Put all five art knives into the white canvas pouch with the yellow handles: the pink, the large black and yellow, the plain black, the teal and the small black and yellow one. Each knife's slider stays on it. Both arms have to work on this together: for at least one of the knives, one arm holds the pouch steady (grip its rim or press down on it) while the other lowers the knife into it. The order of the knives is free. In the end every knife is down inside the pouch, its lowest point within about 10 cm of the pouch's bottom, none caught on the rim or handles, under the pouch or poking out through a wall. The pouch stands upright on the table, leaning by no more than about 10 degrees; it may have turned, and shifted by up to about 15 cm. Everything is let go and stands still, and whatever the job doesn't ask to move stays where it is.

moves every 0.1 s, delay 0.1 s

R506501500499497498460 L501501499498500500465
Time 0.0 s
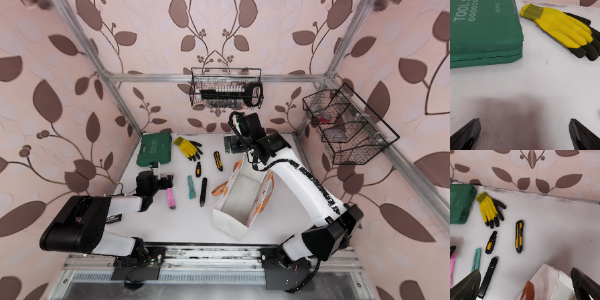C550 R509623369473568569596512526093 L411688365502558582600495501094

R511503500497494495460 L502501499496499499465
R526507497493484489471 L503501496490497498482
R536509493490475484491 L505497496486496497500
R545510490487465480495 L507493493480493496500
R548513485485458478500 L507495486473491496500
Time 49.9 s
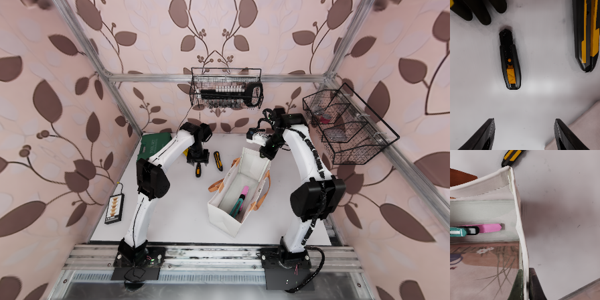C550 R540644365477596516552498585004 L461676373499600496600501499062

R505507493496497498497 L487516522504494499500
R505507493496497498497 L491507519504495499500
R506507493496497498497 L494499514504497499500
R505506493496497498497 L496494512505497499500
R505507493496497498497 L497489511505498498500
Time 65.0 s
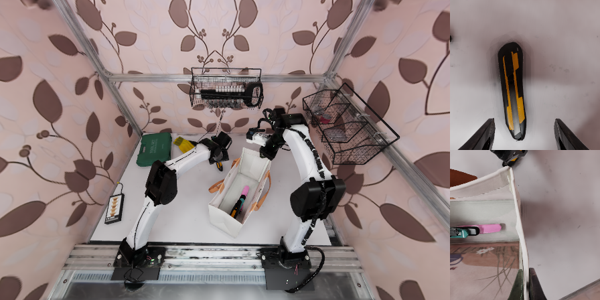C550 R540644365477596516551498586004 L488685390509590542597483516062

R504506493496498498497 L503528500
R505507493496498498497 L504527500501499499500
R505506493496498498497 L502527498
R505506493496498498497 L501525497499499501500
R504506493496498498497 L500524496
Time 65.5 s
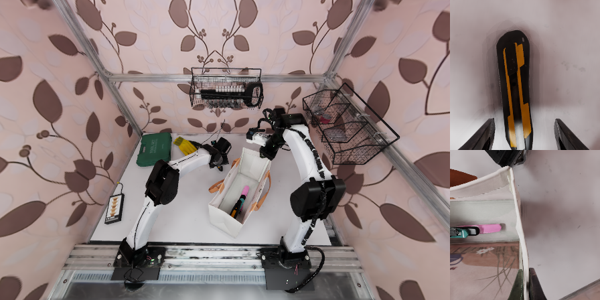C550 R540644365477596516551498586003 L488692389509590543597482517062

R505506493496498498497 L500521495
R505506493496498498497 L500518495498500502500
R505506493496498498497 L499517494498500502500
R504506493496498498497 L499517494498500502479
R504506493496498498497 L499517494498500503479
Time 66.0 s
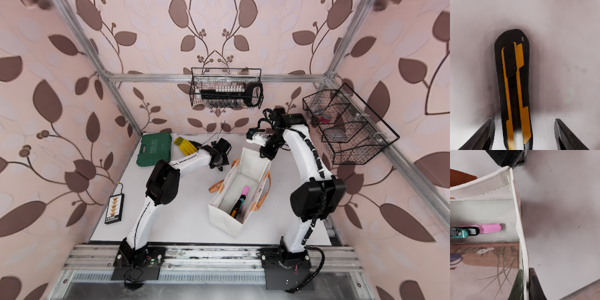C550 R540644365477596516551498586004 L488694390509589544597482517058

R505506493496498498497 L499514495498500502489
R505506493496498498497 L501510497
R505506493496498498497 L500504498
R504506493496498498497 L500503498
R504506493496498498497 L500503498499500500460
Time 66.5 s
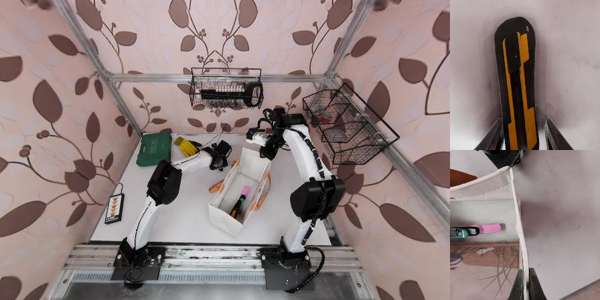C550 R540644365477596516551498586004 L488697389508590543597483517042

R505506493496498498497 L500503498499500500460
R505506493496498498497 L500503498499500500464
R505506493496498498497 L499503498499500500465
R504506493496498498497 L499503498499500500465
R505506493496498498497 L499503498
R505506493496498498497 L499503498
R505506493496498498497 L499503498
R504506493496498498497 L499503498
R504506493496498498497 L499503498
R505506493496498498497 L499503498
R505506493496498498497 L499503498
R505506493496498498497 L499503498
R504506493496498498497 L499496497498501501490
R504506493496498498497 L498489497498502501490
R505506493496498498497 L496469495498506503490
R505506493496498498497 L494449492498510505490
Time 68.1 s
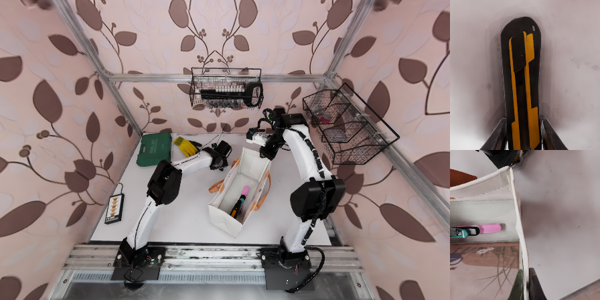C550 R540644365477596516551498586004 L488697389507590543597484517035

R505506493496498498497 L493422487500519507490
R504506493496498498497 L495397485503526507490
R505506493496498498497 L495378479507533507490
R505506493496498498497 L496368475509537506490
R505506493496498498497 L497372466510538507490
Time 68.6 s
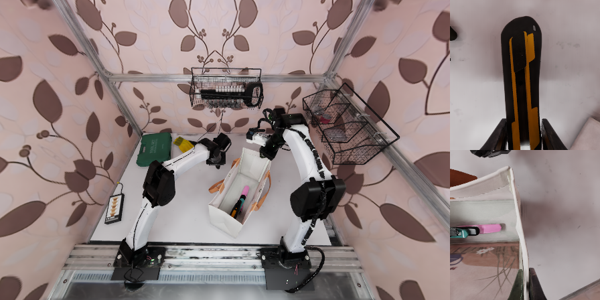C550 R540644365477596516551498586004 L485678383506593537600496495035

R504506493496498498497 L497382459510538508490
R504506493496498498497 L500395449509535508490
R505506493496498498497 L502403442509532507490
R505506493496498498497 L510412434508523501490
R505506493496498498497 L515418429507515495490
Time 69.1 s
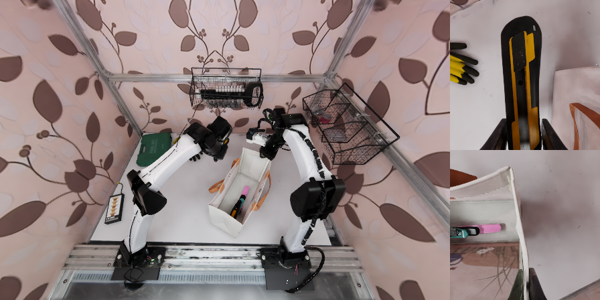C550 R540644365477596516551498586004 L490643368515590541589506455035

R504506493496498498497 L523436425503505490490
R504506493496498498497 L530451425500498486490
R505506493496498498497 L533477433495493487490
R505506493496498498497 L535494443492491488490
R505506493496498498497 L530518461490490494490
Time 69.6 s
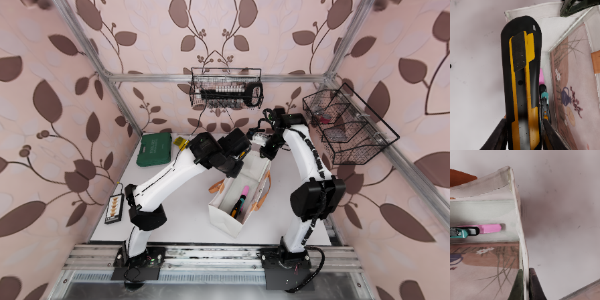C550 R540644365477596516551498586004 L506632338526589537583498445035

R504506493496498498497 L528541473488492500490
R504506493496498498497 L522563490486493504490
R505506493496498498497 L518571500486495505490
R505506493496498498497 L514563506488497503490
R505506493496498498497 L514551510490499499490
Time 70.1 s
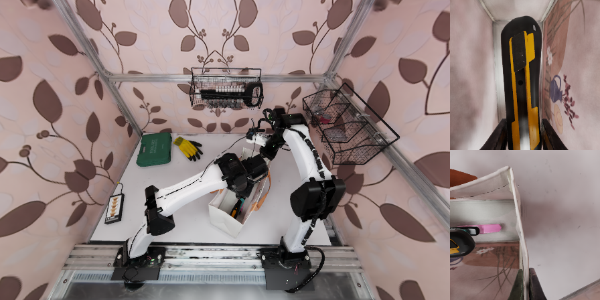C550 R540644365477596516551498586004 L514656328514597522587498451035

R504506493496498498497 L511540514492500497490
R505506493496498498497 L509536514493501496490
R505506493496498498497 L508530512494502496490
R505506493496498498497 L508527510495504496490
R504506493496498498497 L508519509497504496490
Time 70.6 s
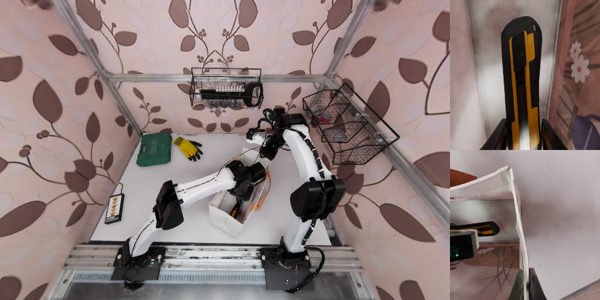C550 R540644365477596516551498586004 L515678331509599510588497454035

R504506493496498498497 L506514508498503496490
R505506493496498498497 L505506507499503497490
R505506493496498498497 L501507504498502499490
R505506493496498498497 L499506502
R505506493496498498497 L498505502
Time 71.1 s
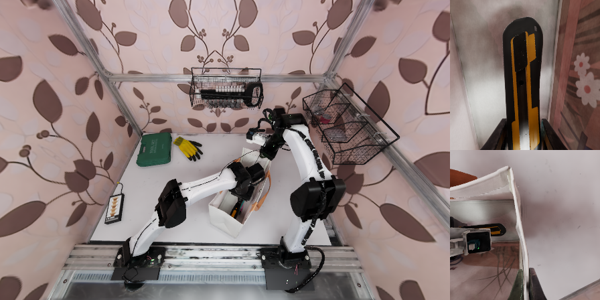C550 R540644365477596516551498586004 L518683333512599508587493452035

R505506493496498498497 L497505502
R504506493496498498497 L497505502
R504506493496498498497 L497505502
R504506493496498498497 L497505501
R505506493496498498497 L497505501
R505506493496498498497 L497504501
R505506493496498498497 L497504501
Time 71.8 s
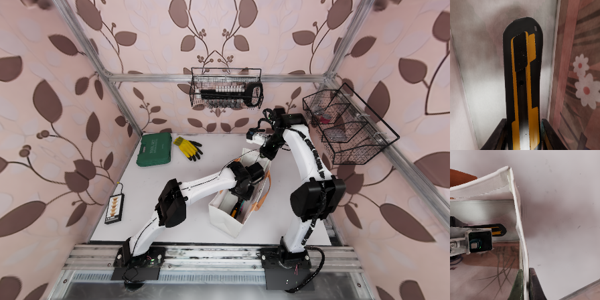C550 R540644365477596516551498586004 L518683333513599507587492451035

R505506493496498498497 L497504501
R505506493496498498497 L496504501
R504506493496498498497 L496504501
R504506493496498498497 L497497499500501502514
R504506493496498498497 L498489497500501502512
R505506493496498498497 L497468494502500501510
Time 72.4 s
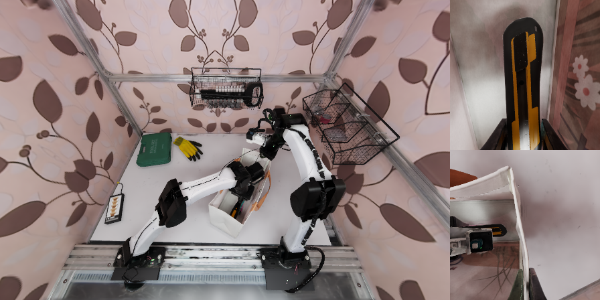C550 R540644365477596516551498586004 L518684333513599506587492451040

R505506493496498498497 L497443492505500499500
R505506493496498498497 L495418488509499496500
R505506493496498498497 L493405481512499494500
R505506493496498498497 L485396472515498492500
R505506493496498498497 L480386468519498489500
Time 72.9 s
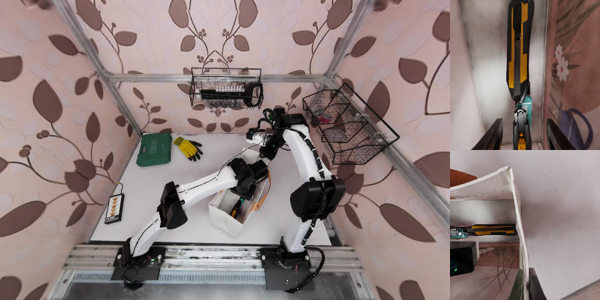C550 R540644365477596516551498586004 L518671330511599510586496450046

R504506493496498498497 L475386467524497484500
R504506493496498498497 L470396467528497482500
R506500493497498498537 L471419474528497482500
R508494493499499498537 L480433484528497481500
R510481494503499499524 L489448496523497482500
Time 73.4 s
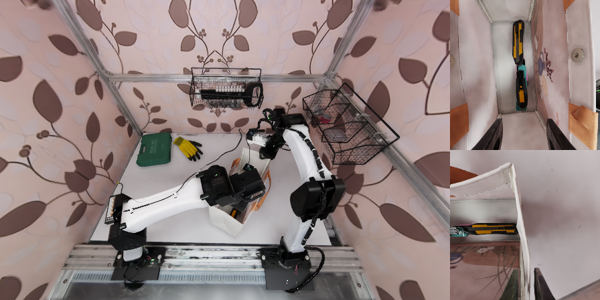C550 R540645364478596515550499586026 L508640314525591534584498445046

R510467497509500500500 L494458502519496484500
R504462495510500502500 L498464505513496487500
R496462490509500504500 L498468505509496489500
R488462480507499508500 L498470504506497490500
R482461474505500511500 L497471503505497490500
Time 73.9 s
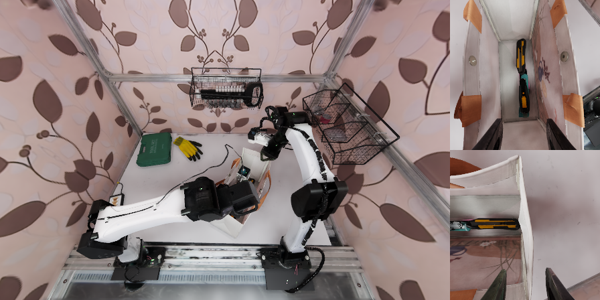C550 R542641362478596515550498587038 L507635312531583547584500445046

R481464476504500512500 L496472502505498491500
R482470479503500511500 L496472502505498491500
R487478486503501508500 L496475501504498492500
R491482492503501506500 L497482500502499494500
R493483494504501505500 L499492500501499497500
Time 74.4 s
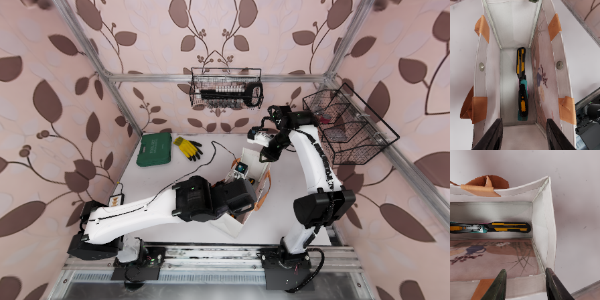C550 R538635356471594515549501587038 L506629313535579551585496447046

R495483494504501505500
R495483495504501504500 L502503500
R495483495504501504500 L501503500
R496485496504501504500 L501503500
R497488498504500503500 L501503500
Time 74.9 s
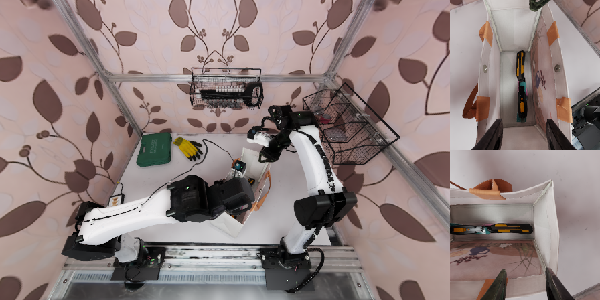C550 R537634355469594516550502587038 L506627313537577552585495447046

R498492500503500502500 L501503500
R499496502 L501503500
R500500503 L501503500
R501501502 L501503500
R501502501 L501503499
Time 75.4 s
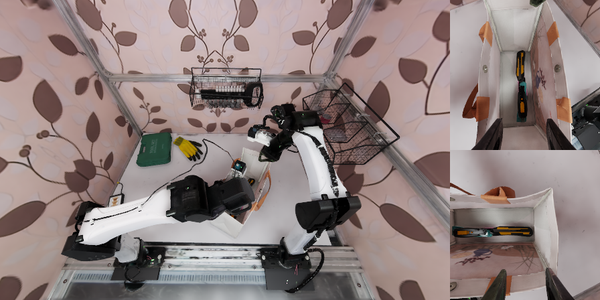C550 R536631354467592519550500587038 L506627313537577552585495447046

R501502501 L501503500
R501502501 L501502500
R501502501 L501502499
R501502501
R501502501
R501502501
R501502501
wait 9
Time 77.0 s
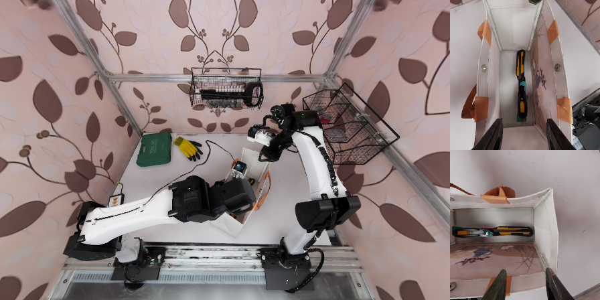C550 R536631354467592518550501587038 L506628313536578551585495447045

hold
hold
hold
hold
hold
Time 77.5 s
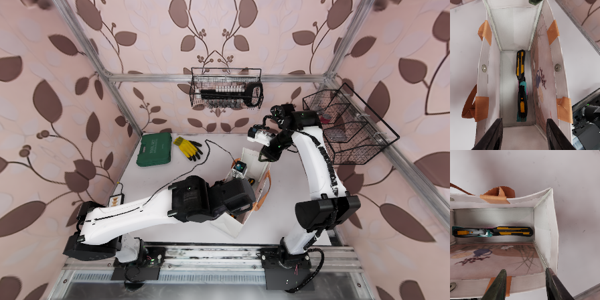C550 R536631354467592518550501587038 L506628313536578551585495447045

hold
hold
hold
hold
hold
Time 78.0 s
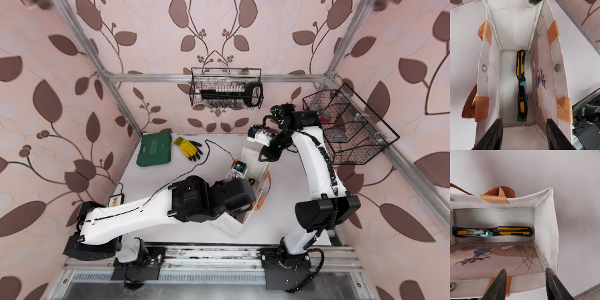C550 R536631354467592518550501587038 L506628313536578551585495447045

done
